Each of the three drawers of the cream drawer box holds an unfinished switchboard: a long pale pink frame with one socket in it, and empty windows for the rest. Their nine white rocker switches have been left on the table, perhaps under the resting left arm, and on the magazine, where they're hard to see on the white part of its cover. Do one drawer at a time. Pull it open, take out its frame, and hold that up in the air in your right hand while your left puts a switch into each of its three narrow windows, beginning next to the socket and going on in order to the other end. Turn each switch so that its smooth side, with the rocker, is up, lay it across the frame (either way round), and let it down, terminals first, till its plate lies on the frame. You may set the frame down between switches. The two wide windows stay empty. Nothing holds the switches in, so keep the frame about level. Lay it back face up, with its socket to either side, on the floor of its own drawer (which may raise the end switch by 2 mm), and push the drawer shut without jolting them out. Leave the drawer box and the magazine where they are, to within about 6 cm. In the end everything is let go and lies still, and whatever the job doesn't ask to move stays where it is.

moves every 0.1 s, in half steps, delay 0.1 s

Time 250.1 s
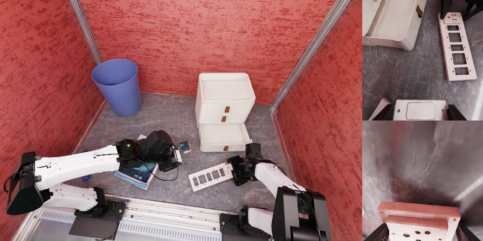C551 R565702333474592531530538413069 L504661332564569534528520406057

R500502498498500500485 L588410475500498434490
R500502498498500500485 L573422483501498443490
R500502498498500500485 L571440489498500454490
L574460493497500462490
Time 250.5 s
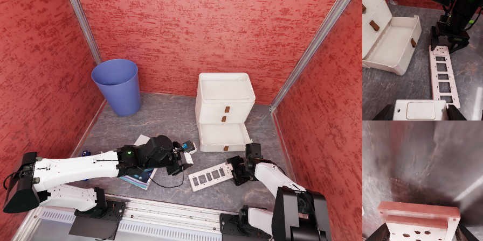C551 R565702333474592531530538413069 L514653328578553533532513406057

R500484502500500500490 L578484497495502472490
R503466506502500500490 L581496500493502479490
R500446500494502499490 L582490508495500478490
R500426496488502497490 L586474514497500476490
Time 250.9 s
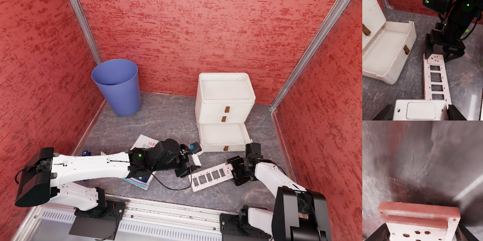C551 R565701332475593527530534411069 L522660327579553530532507405057

R497418494481502496490 L590462515501502472490
R496424486473502495490 L591460517500502470490
R498440482471504495490 L590466515501502472490
R499452478469504496490 L590474515501502474490
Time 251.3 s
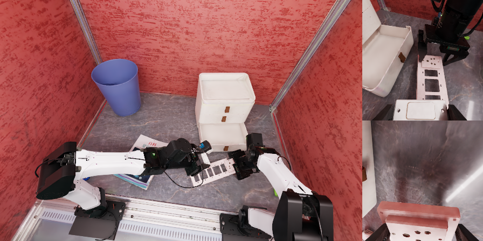C551 R565689335477595521531528409069 L533661330581550529532503405057

R500460482475504495490 L584484512501502476490
R501460488479504494490 L578492511501502478490
R499460492483504494490 L565494508502502480490
R501460492483504494490 L561490507504502479490
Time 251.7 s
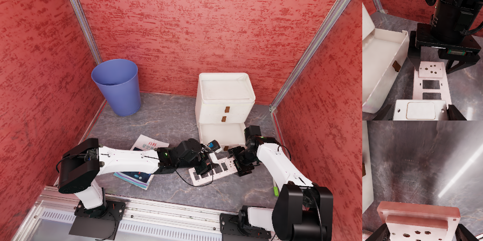C551 R565685334480597510531516406069 L542666332582549528532501405057

R502458496485504494490 L553484506504502479490
R502458498485504494490 L551480504504502479490
R502468498489502493490 L540474501504502481490
R501478494494502497490 L538476501504502483490
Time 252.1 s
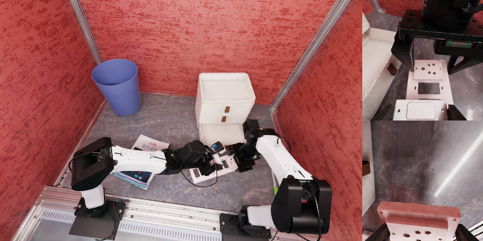C551 R565681335483598505530510405069 L546669333583548528532500405057

R501486490 L536478500504502483490
R501486492 L536482502504500483490
R502486496 L534486502504500485490
R502486496 L534486502504500485490
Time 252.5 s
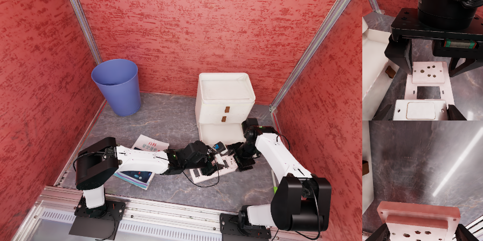C551 R565680334483599503530508405069 L548671333584548528531500405057

R500486498 L537484504504500485490
R500488500 L532480502504500483490
R500492502 L529476503504500483490
R500494500 L524474501504500485490
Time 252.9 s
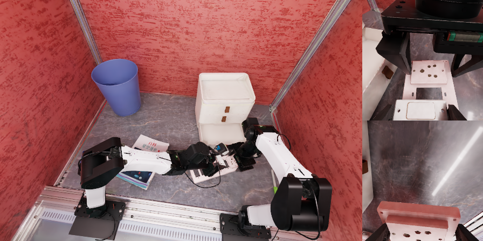C551 R565679334483599502530507405069 L549672333584547527531500405057

R500496502 L524474501504500485490
R500496502 L522476501504500485490
L522476501504500485490
L520476502505500487490
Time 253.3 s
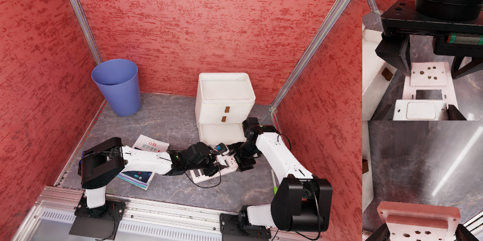C551 R565679334483599502530507405069 L550671333585545527531500405057

L514480502503500490490
L508484503501500494490
L502492502
hold
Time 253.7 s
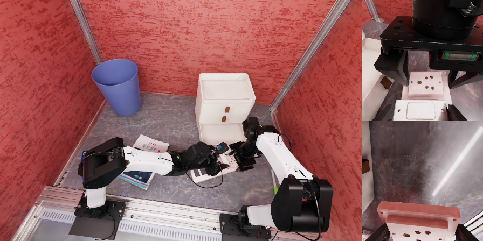C551 R565679334483599503530508405069 L552668333587541528531500405057

L498504500
L498504500
L498504500
L498504500
L498504500
L498504500
L498504500
L498504500
L498504500
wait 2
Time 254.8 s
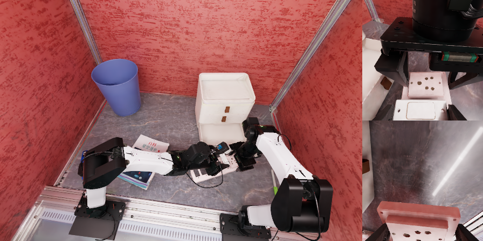C551 R565679334483599503530508405069 L552669333587541528531500405057

hold
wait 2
L504504500502500498490
L508510497
L512514497501500494490
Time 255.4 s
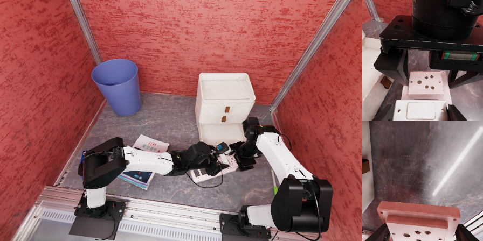C551 R565679334483599503530508405069 L552669333587542528531500405057

L515516494501500492490
L515512492501500490490
L515510492503500490490
L509508495503500492490
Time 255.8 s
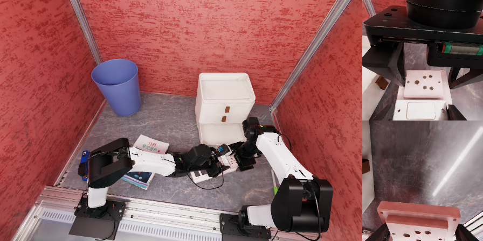C551 R565679334483599503530508405069 L555672333588540527530499405057

L505508495501500494490
L502508498
L500510496
L500514496
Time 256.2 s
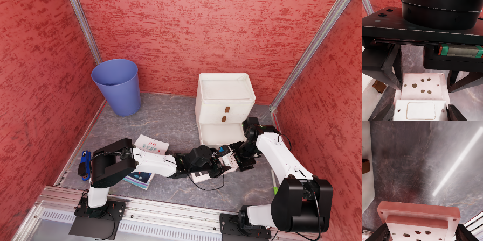C551 R565679334483599503530508405069 L556673333588538527530499405057

L500518496
L498520496
L498522496
L498520496
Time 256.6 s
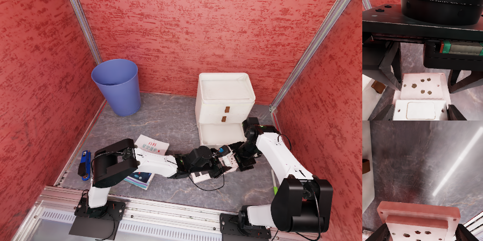C551 R565679334483599503530508405069 L556674333588538527530499405057

L498522496
L495520495
L495516495
L493514495
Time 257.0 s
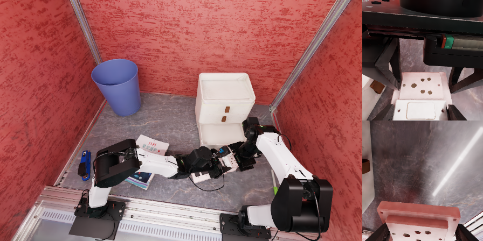C551 R565679334483599503530508405069 L556675333589537527530499405057

L493514495
L493514495
L493514495
L495514495
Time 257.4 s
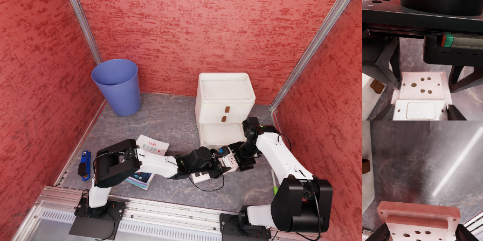C551 R565679334483599503530508405069 L556675333589537527530498405057

L498508496
L498508498
hold
hold
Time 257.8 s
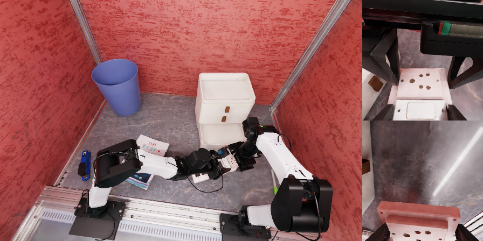C551 R565679334483599503530508405069 L556676332589537527530498405057

L500500500500500502514
L500498500500500502514
L500498500500500502513
hold
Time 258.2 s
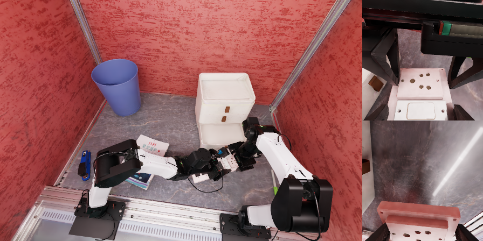C551 R565679334483599503530508405069 L556676332589537527530499405069

hold
hold
L494480499503494506500
L485462496503490510500
R500516500500498498490 L457454491500484520510
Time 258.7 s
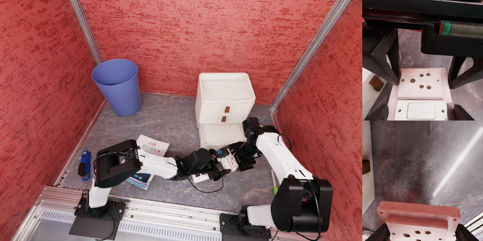C551 R565679334484599503530508405069 L556676332587539529532500405069

R500532500502498496490 L430448486498478531510
R500536500 L435448492497480525505
R500548498499498494490 L423460493497478527500
R500550502501498494490 L413478494493476529500
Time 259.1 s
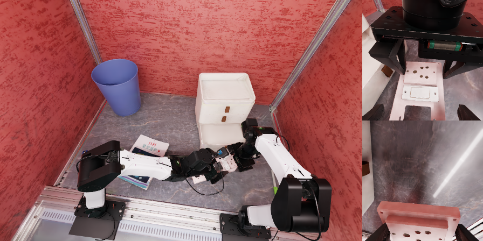C551 R565682335484599504531509405069 L547670329579549535539504408079

R501556506503498492490 L404484489494474531500
R500556502501498492490 L396480486496474531500
R502552502499498492490 L392482487498474532500
R504550500497500492490 L386488488498474534500
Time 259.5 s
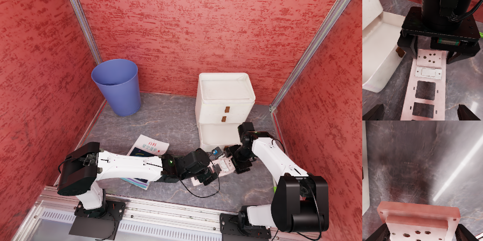C551 R564688335487599507533511406069 L535666326568561542547508412079

R504540498497500494490 L411496497499478526500
R503538496495500495490 L411498495499480526500
R503536494495500495490 L407498493499482528500
R503540492495500495490 L394494487500482530500
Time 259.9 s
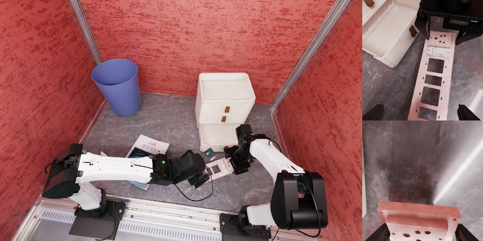C551 R564691336488599508533511406069 L524667324554570546553514416079

R503540488493500495490 L388492487500482532500
R503536490495500495490 L382496492500482534500
R503534492495500495490 L379506496500482536500
R503532490495500495490 L377510503500482536500
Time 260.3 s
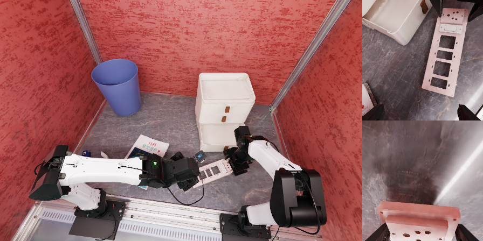C551 R564694336490599508534511407069 L510666322541577549555522420079

R503532490494500497490 L376514505498482536500
R503532488494500497490 L376516509498482536500
R503528488494500497490 L402512510499484528500
R503528488494500497490 L403514514497484527500
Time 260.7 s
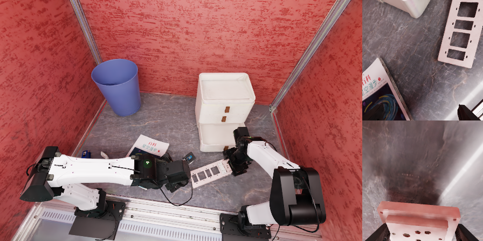C551 R564696337490599508534511407069 L496669321525583549555529422079

R503526488493500495490 L400514520495484527500
R503530488493500495490 L386518522493482529500
R502528486493500495490 L409512515495486523500
R504528485494500497490 L410516509491490523500
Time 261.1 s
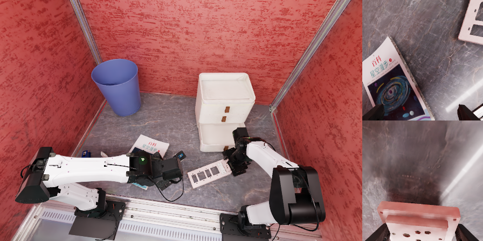C551 R564697337491599509535511407069 L483672324511587549558534426079

R504528485494500497490 L406518509487492524500
R504530485493500495490 L393524511481492528500
R502528486493500495490 L414516504485496522500
R502524486494500497490 L415518500481500522500
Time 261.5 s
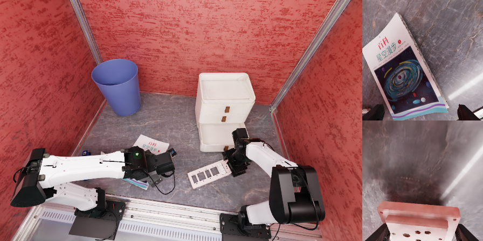C551 R564698337491599509535511407069 L472675327500590544559535427079

R504520485494500497490 L411520501478502521500
R504520485492500497490 L396524505475502525500
R504520483492500497490 L417518498480504521500
R504520483492500497515 L421518493478506517500
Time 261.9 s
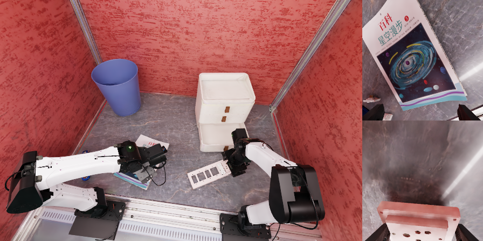C551 R564699337491599509535511407069 L460679329491593536557534425079

R504516485494500497515 L417520496474506515500
R503510492496500498513 L401524500472504517500
R502506496 L423516495476506515500
R502504498 L426518491475508511500
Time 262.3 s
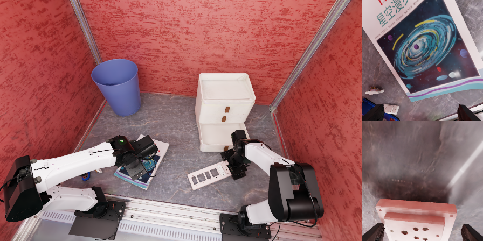C551 R564701335492599506535509407083 L449682331485595526557530423079

L423518493473504509500
L407524497471500510500
L429516492477504507500
L432518488474502503500
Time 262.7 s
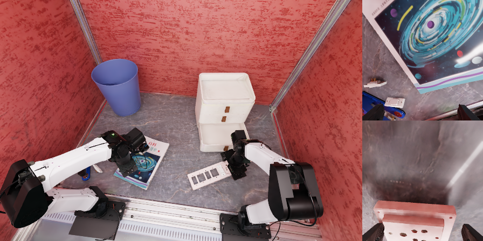C551 R564701335492600506535508407083 L437685334480597516559524423079

L428520491472498501500
L417526494470490502500
R502494498504500502500 L414530492470486502500
R503488496510500503500 L419530494472486499500
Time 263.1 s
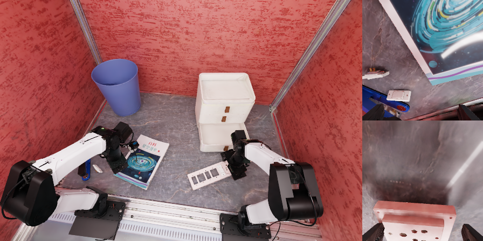C551 R564701335492600506535508407083 L424688335478598503565517426079

R502488496510500503500 L444520491480492498500
R502480496513498507500 L455516491481492496500
R502474502517498508500 L457514495483492496500
R502468502521498510500 L453514496482488498500
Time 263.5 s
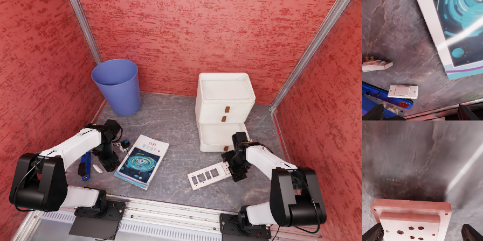C551 R565700334492599510535512407083 L415692335479597492571510430079

R498466502524496511500 L456508499484490498500
R497474506517496510500 L464502502488496497500
R495482507511496509500 L466500502490498497500
R493488509507496505500 L477498497492500499500
